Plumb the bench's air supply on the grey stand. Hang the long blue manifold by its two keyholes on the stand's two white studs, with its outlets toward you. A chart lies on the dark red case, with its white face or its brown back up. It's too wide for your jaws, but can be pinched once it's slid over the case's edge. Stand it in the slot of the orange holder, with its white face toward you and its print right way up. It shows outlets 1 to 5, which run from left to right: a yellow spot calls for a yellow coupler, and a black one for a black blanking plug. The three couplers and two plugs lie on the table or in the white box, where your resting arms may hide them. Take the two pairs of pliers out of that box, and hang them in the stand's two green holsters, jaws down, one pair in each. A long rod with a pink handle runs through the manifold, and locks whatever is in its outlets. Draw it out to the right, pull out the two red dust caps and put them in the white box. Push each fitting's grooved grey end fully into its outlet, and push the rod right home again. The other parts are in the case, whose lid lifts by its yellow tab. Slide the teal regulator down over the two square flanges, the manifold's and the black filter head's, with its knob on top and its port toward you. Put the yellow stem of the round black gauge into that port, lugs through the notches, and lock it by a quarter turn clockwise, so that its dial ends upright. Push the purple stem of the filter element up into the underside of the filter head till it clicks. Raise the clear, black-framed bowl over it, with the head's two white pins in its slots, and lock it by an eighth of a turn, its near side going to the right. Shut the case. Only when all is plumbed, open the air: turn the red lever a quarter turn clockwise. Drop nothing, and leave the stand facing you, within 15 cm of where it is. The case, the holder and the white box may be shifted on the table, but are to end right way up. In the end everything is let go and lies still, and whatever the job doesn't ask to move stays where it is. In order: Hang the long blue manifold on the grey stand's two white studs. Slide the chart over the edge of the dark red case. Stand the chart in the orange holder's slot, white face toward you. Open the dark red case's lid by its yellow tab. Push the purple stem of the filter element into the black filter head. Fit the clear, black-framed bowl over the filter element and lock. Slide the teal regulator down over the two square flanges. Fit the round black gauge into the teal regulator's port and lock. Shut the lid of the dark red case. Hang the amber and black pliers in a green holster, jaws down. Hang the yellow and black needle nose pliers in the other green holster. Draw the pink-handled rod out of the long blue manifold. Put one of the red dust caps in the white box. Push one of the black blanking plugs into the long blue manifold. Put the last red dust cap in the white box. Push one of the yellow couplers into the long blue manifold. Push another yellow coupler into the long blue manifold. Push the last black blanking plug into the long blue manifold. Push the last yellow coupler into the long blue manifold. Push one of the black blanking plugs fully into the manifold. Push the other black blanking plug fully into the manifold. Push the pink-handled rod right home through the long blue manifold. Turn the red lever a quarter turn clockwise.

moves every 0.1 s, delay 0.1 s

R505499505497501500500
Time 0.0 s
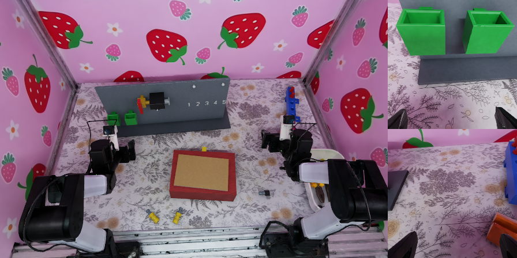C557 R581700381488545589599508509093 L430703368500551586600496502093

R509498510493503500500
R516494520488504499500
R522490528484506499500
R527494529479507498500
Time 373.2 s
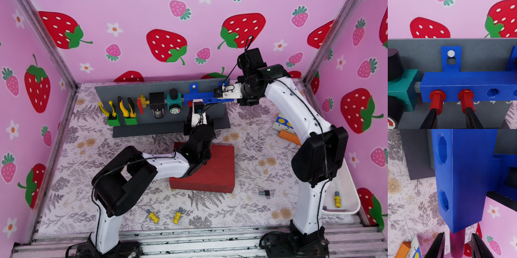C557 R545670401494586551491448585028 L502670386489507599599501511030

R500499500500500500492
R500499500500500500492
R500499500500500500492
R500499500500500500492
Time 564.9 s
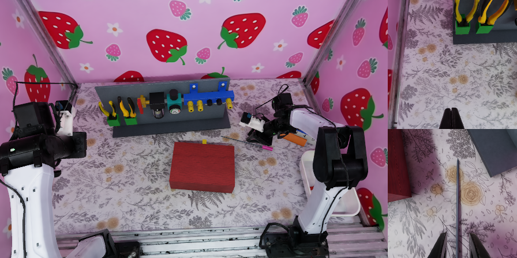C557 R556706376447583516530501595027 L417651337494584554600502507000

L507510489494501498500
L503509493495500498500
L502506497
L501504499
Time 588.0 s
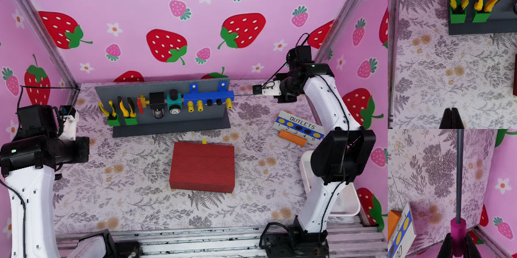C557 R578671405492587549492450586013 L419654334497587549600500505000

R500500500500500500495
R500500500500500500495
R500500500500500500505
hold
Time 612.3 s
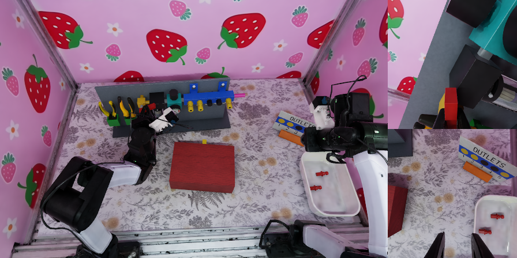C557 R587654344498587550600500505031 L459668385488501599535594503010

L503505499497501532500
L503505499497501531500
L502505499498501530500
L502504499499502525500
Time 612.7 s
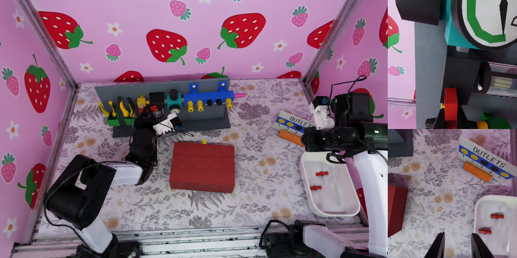C557 R587654344498587550600500505031 L459670385488501599508600500010

L502503499499502520500
L502501499500502513500
L501501499500502510500
L501501499500502510500
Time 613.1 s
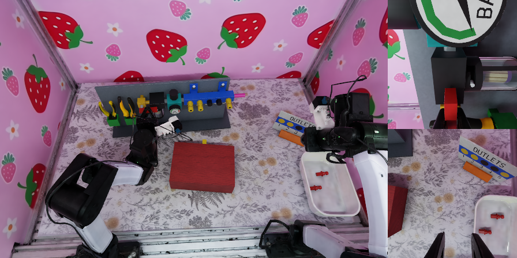C557 R587654344498587550600500505031 L459670385487501599499600499010

L502501499500502509500
L501501499500502509500
L501501499500502509500
L501501499499502509500
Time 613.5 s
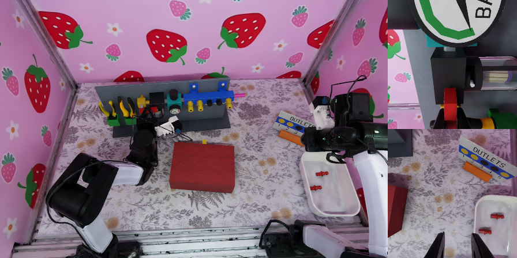C557 R587654344498587550600500505031 L459670385487500599498600500010

L501501499499502508500
L501501499499501507500
L501501499499501505500
L501501499499501504500
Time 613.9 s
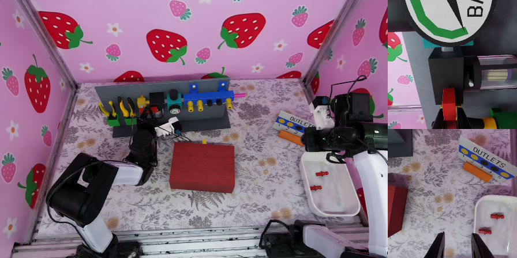C557 R587654344498587550600500505031 L459670385489500599494600500011

L501501499499500503504
hold
hold
hold
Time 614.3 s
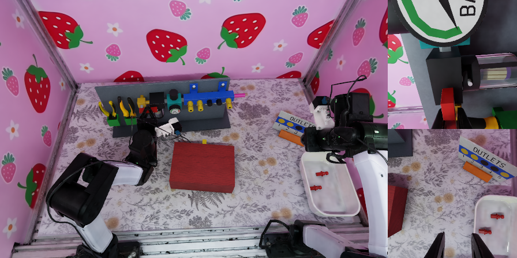C557 R587654344498587550600500505031 L459670385489500599491600499012

hold
L500501499500500499516
L499501500500500499516
L499501500500500495511
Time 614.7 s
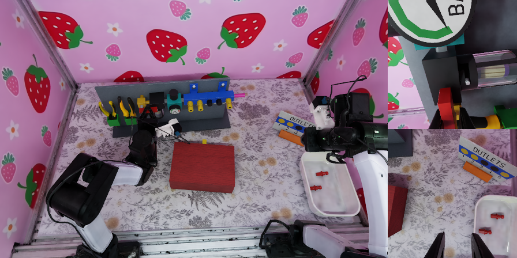C557 R587654344498587550600500505031 L459671384489500599483598498027

L501498501501500491500
L501497501502500490500
L500497501502500490500
L499496501502500490500
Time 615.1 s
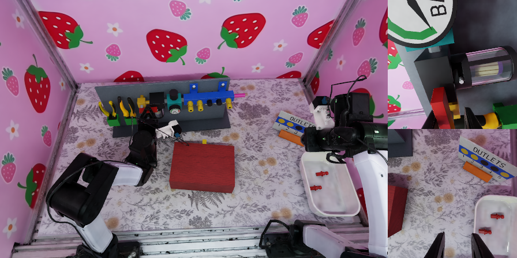C557 R587654344498587550600500505031 L459672384489501599483599497027

L500496501502500492500
L501496501502500493500
L501497501501500496500
L500497501
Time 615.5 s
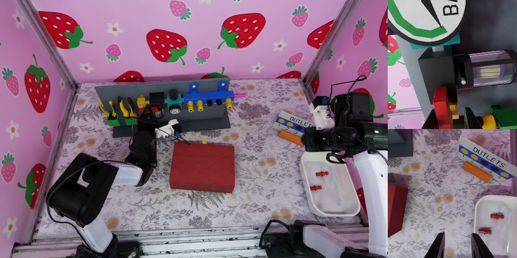C557 R587654344498587550600500505031 L459672384489501599490599498027

L500497501
L500497501
L500497501
L500497501
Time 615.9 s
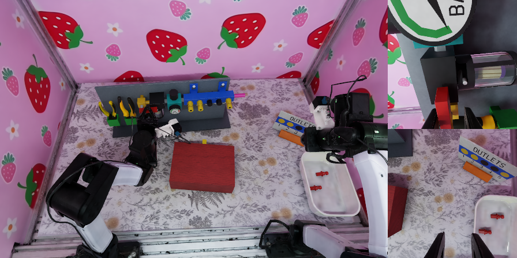C557 R587654344498587550600500505031 L459671384489501599491600498027

hold
hold
hold
hold
L500500495
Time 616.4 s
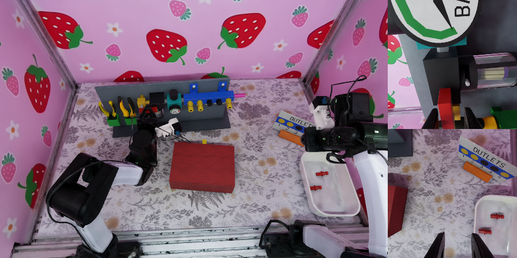C557 R587654344498587550600500505031 L459671385489500599491600498027

L500500491
L501501480
L502505469
L503505458
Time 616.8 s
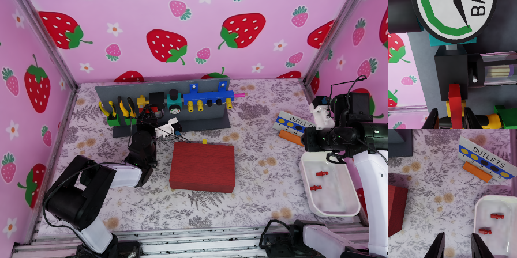C557 R587654344498587550600500505031 L460669380490500600491600499027

L501501455
L498498461
L497497466499497501510
L496501471497497502510
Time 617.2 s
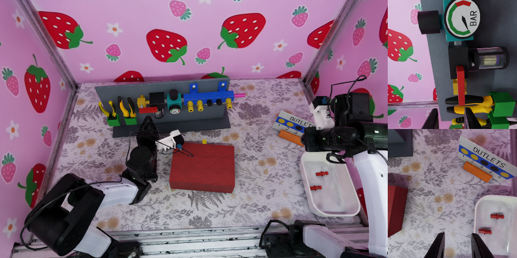C557 R587654344498587550600500505031 L462665368491497600493600502031

L497505474496497503506
L496508478496497503500
L496512482495497504500
L496513485494497504517
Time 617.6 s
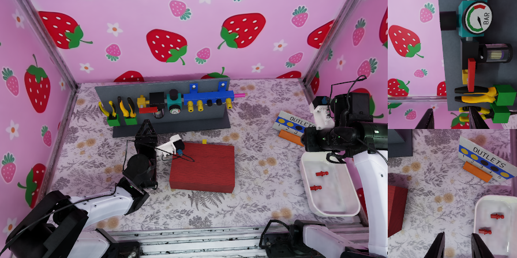C557 R587654344498587550600500505031 L463661361491496600494600503037

L496512487495498504517
L497512488496498504509
L497514489495498504500
L498514491495499504500
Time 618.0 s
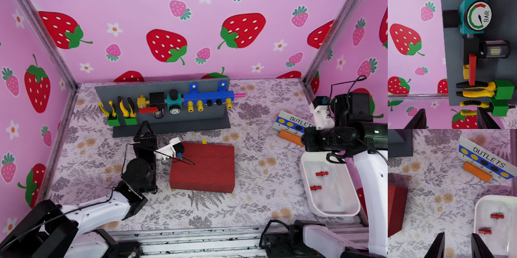C557 R587654344498587550600500505031 L463660358490497599494600502053

L497512491496499504506
L497512491496499503506
L498514493496499504500
L498514495496499504500
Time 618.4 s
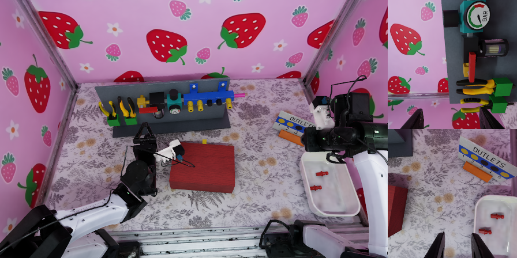C557 R587654344498587550600500505031 L463659356490497599494600502059

L498515497496499504500
L498515497496499504500
L498514497497499503500
L498514497497499503500
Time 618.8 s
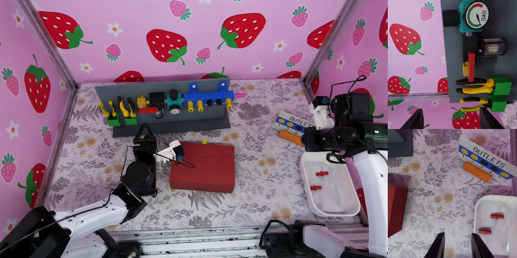C557 R587654344498587550600500505031 L463660355489498599493600501059

L499511498498500503500
L500507500
L500504500
hold
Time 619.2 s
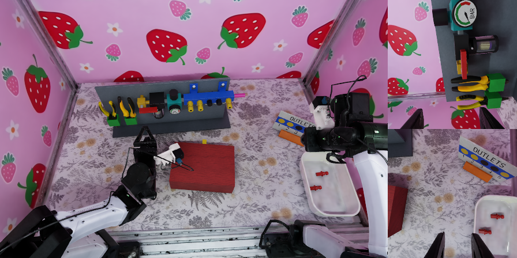C557 R587654344498587550600500505031 L462664355489500599490599498059

hold
L500497501
L501498501
hold
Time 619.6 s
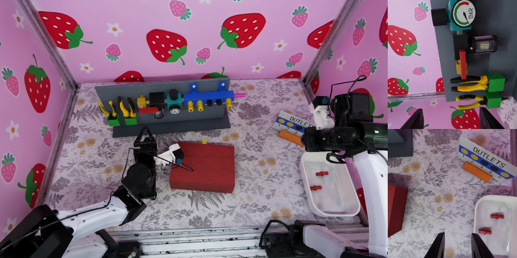C557 R587654344498587550600500505031 L462663355489500599490600499059

hold
hold
hold
hold
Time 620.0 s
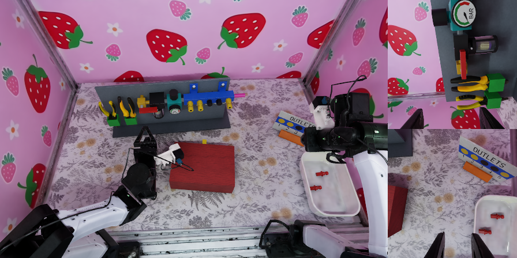C557 R587654344498587550600500505031 L462663355489500599490600499059

hold
hold
hold
hold
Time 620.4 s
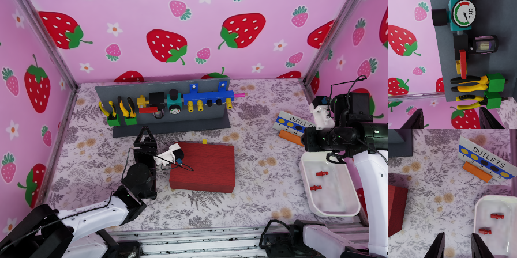C557 R587654344498587550600500505031 L462663355489500599490600499059

hold
hold
hold
hold
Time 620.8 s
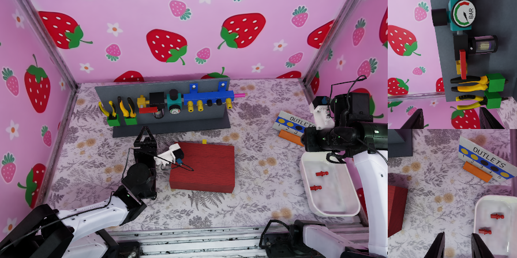C557 R587654344498587550600500505031 L462663355489500599490600499059

hold
hold
hold
hold
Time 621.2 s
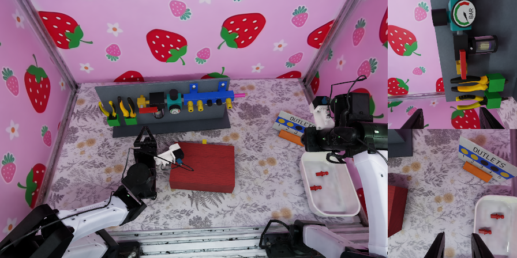C557 R587654344498587550600500505031 L462663355489500599490600499059

done
